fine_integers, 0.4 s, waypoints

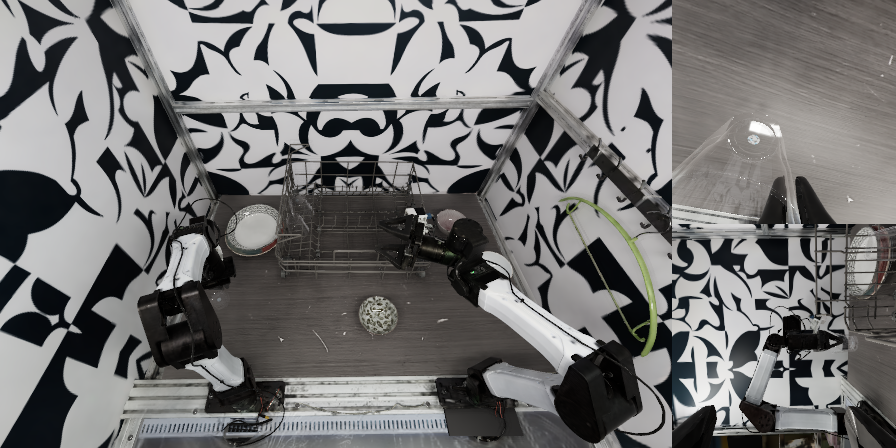R 285 -50 328, 33 94 -3, -2 -2 -100, 87. L 275 396 111, -1 2 -100, 33 -94 -2, 6. Camera -120 67 885, 63 -1 -78, -2 -100 0
28529,-5000,32764,-15782,2726,-2530,8651,27465,39618,11082,-30778,-5270,70,581

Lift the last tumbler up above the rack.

28527,-5000,32742,-15745,2691,-2485,8658,27062,39425,12682,-30803,-5298,142,0
